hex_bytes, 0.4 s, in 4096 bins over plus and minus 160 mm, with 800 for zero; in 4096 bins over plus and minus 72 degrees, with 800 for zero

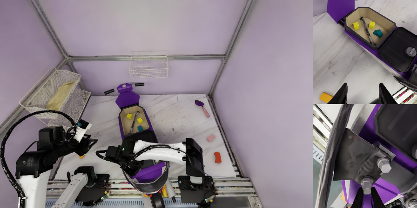R -110 716 182, 1 100 0, 58 -1 82, 12. L -330 595 286, 36 68 63, 87 1 -50, 41. Camera 869, -1 76 65, 100 1 0

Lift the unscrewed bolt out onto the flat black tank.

8008017FC802808816FFF8008008008008008008B2
